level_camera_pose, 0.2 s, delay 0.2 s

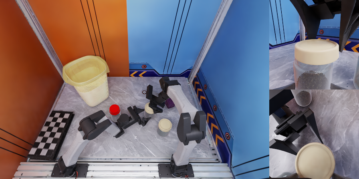R 143 757 468, -50 86 5, 15 3 99, 69. L 88 841 468, 85 -6 52, 52 0 -85, 72. Camera 881, 0 77 64, 100 0 0
R536689367450586505515503599069 L522710367585494552552500415072

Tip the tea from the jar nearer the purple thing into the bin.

R536684369451586509515499599059 L522711367585497552552500415060
